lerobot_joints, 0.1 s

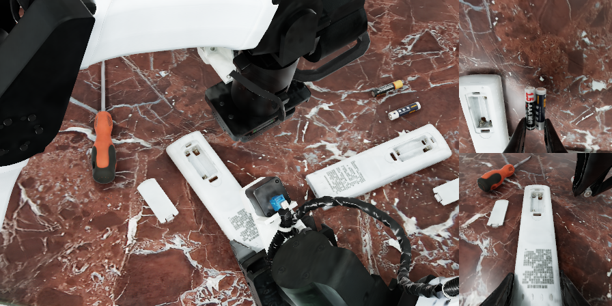R joints 72 99 22 41 22 17, 169 18 19, 58 60 -55, 71 -71 -2, 49. L joints -44 118 90 -61 -10 -88, 299 53 48, 12 12 -99, 70 -71 -1, 19. Camera -107 -4 700, 49 10 -87, 19 -98 0
{"right_j1.pos": 71.9, "right_j2.pos": 99.0, "right_j3.pos": 21.7, "right_j4.pos": 41.5, "right_j5.pos": 22.2, "right_j6.pos": 16.6, "right_grip.pos": 53, "left_j1.pos": -43.6, "left_j2.pos": 118.0, "left_j3.pos": 89.6, "left_j4.pos": -60.6, "left_j5.pos": -9.7, "left_j6.pos": -88.5, "left_grip.pos": 21}

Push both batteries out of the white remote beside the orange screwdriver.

{"right_j1.pos": 71.8, "right_j2.pos": 98.8, "right_j3.pos": 22.5, "right_j4.pos": 39.3, "right_j5.pos": 21.7, "right_j6.pos": 16.6, "right_grip.pos": 8, "left_j1.pos": -42.5, "left_j2.pos": 119.6, "left_j3.pos": 91.4, "left_j4.pos": -60.7, "left_j5.pos": -11.2, "left_j6.pos": -87.9, "left_grip.pos": 17}
